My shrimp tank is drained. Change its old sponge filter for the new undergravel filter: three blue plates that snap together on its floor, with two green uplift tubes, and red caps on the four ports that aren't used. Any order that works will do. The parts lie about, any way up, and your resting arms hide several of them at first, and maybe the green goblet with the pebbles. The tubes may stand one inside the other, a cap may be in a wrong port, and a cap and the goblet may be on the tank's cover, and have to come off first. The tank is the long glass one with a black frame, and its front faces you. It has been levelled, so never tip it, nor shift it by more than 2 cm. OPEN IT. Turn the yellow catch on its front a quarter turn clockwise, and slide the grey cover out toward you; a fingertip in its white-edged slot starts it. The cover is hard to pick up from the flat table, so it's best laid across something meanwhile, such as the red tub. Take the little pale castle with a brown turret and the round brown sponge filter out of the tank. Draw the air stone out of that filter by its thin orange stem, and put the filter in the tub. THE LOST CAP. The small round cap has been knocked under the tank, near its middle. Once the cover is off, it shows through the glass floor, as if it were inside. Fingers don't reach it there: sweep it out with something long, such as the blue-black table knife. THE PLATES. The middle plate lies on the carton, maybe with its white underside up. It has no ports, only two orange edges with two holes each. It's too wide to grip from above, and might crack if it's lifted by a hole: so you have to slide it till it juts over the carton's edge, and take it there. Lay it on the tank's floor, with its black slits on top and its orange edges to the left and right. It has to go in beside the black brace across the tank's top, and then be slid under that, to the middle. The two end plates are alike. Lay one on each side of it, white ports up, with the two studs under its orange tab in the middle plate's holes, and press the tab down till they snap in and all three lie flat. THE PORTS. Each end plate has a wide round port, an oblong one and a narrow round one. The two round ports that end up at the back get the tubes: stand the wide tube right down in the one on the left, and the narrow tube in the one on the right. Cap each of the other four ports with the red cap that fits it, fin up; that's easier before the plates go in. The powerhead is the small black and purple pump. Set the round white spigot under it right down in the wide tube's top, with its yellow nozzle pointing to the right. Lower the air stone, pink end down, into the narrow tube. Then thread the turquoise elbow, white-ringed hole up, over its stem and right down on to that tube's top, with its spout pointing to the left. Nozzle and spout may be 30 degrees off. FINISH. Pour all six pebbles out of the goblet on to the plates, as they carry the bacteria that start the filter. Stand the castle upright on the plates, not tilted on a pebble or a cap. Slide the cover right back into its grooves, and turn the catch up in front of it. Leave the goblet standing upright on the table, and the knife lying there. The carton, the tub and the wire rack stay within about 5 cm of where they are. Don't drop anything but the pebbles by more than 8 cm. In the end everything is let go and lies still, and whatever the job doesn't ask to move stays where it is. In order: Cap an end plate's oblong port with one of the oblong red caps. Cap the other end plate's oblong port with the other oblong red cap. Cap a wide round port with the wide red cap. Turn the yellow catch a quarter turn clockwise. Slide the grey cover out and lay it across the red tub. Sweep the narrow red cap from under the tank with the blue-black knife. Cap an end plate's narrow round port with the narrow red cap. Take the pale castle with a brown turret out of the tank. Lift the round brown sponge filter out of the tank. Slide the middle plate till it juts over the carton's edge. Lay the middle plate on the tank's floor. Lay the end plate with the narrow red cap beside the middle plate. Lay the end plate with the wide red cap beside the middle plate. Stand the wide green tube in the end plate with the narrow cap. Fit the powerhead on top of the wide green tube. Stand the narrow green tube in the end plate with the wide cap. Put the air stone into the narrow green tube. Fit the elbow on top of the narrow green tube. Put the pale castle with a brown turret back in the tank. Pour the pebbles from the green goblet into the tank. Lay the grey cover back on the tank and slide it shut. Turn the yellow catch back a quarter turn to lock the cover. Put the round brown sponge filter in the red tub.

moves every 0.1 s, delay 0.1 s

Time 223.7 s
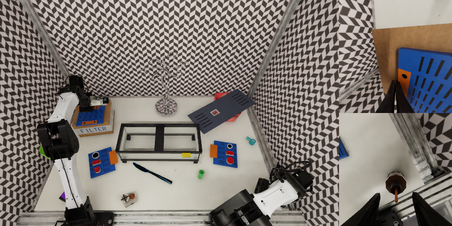C550 R605707309513596523587500451065 L389690421492587549513549414000

L501504480493499500500
L501505482493499500500
L500505487495499500500
L500505492496500500500
L500505496
